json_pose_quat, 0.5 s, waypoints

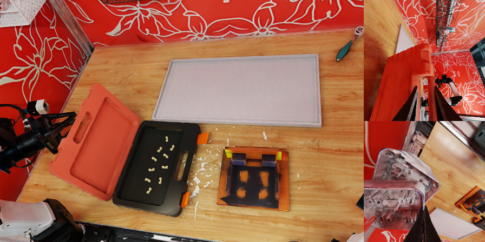R 228 -464 176, 0 0 -100, -50 86 0, 2. L 250 308 197, 69 -71 -13, -2 -20 98, 32. Camera -92 -191 705, 53 32 -79, 19 -95 -26
{"right": {"position": [0.228, -0.464, 0.176], "rotation": [0.001, -0.260, 0.965, 0.000], "gripper": 0.002}, "left": {"position": [0.250, 0.308, 0.197], "rotation": [0.591, 0.715, 0.228, 0.296], "gripper": 0.032}}

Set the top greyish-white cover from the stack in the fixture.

{"right": {"position": [0.217, -0.460, 0.195], "rotation": [-0.007, -0.379, 0.925, 0.009], "gripper": 0.000}, "left": {"rotation": [0.588, 0.716, 0.233, 0.295]}}
